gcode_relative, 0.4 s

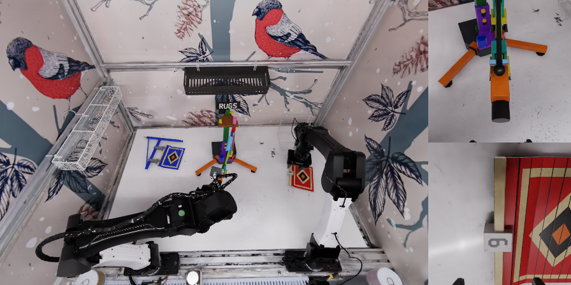R 389 -329 69, -2 0 -100, -28 -96 0, 45. L 189 57 253, 79 -25 -56, -31 -95 -2, 28. Camera -126 65 876, 65 -1 -76, -2 -100 -1

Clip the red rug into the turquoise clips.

T1 G91 G1 X0.2 Y-0.3 Z-19.9 A0.2 B0.0 C0.1 S45.1
T2 G91 G1 X0.0 Y0.0 Z0.0 A0.0 B0.0 C0.0 S28.8
